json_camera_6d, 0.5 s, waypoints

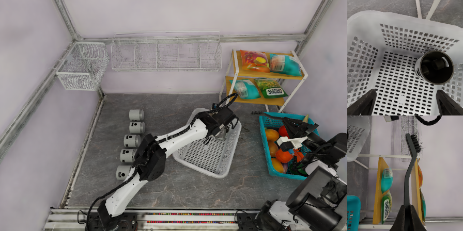R 451 22 715, -54 -66 52, -1 -61 -79, 8. L 187 65 880, 18 7 98, 97 16 -19, 81. Camera 852, -2 -63 -78
{"right": {"position": [0.451, 0.022, 0.715], "rotation": [-0.840, 0.432, -0.330, -0.006, -0.614, -0.789], "gripper": 0.008}, "left": {"position": [0.187, 0.065, 0.880], "rotation": [0.169, -0.985, 0.035, 0.969, 0.159, -0.189], "gripper": 0.081}}

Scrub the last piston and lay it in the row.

{"right": {"position": [0.451, 0.022, 0.715], "rotation": [-0.840, 0.431, -0.330, -0.006, -0.615, -0.789], "gripper": 0.000}, "left": {"position": [0.244, 0.048, 0.890], "rotation": [0.351, -0.925, -0.147, 0.858, 0.380, -0.346], "gripper": 0.082}}
